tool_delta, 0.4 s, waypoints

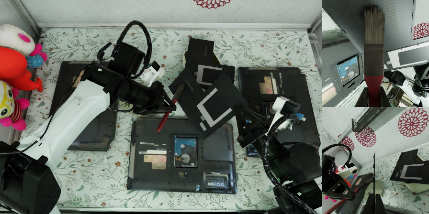R 202 578 238, -49 4 87, 70 61 37, 2. L 25 630 265, 78 63 -9, 63 -78 -2, 13. Camera 821, 0 92 39, 100 0 0

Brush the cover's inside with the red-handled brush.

R506491499504502500498 L446535527500505501487
